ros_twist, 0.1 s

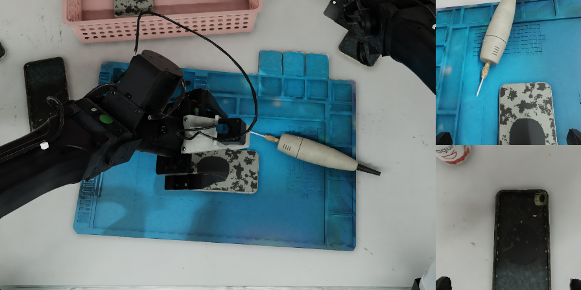R 483 -264 81, 52 -25 -81, -54 -84 -9, 86. L 253 -9 91, 7 -70 -72, -99 6 -15, 86. Camera -5 -6 859, 32 0 -95, 0 -100 0

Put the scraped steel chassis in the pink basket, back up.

right_twist: {linear: {x: -0.013, y: -0.008, z: -0.082}, angular: {x: -0.04, y: 0.20, z: -0.04}}
right_gripper: {position: 0.087}
left_twist: {linear: {x: -0.013, y: 0.008, z: -0.101}, angular: {x: 0.14, y: 0.20, z: 0.03}}
left_gripper: {position: 0.087}
